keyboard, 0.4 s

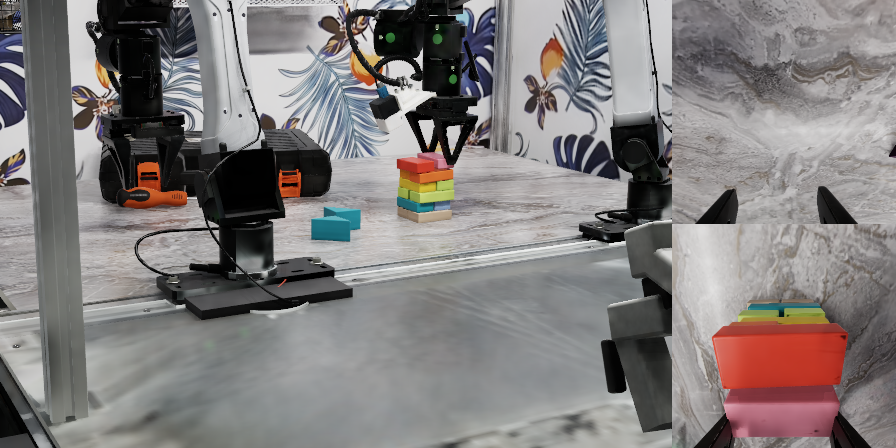R 157 263 1590, 0 100 0, -46 0 89, 59. L -263 278 1462, 1 100 0, 89 -1 45, 52. Camera 360, 0 23 97, 100 0 0

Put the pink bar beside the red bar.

R> r1 z19
